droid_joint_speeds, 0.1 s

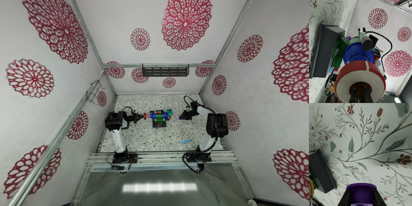R joints -3 104 67 -46 -34 18, 350 -228 62, 15 54 -83, -26 -79 -56, 25. L joints 7 121 38 80 87 -107, 344 179 105, 17 -98 1, 34 7 94, 7. Camera -137 65 878, 65 -1 -76, -2 -100 0

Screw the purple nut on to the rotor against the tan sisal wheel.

[-0.05, -0.26, -0.49, 0.71, -0.28, -0.75, 1.00, 0.00, 0.00, 0.00, 0.00, 0.00, 0.00, 1.00]
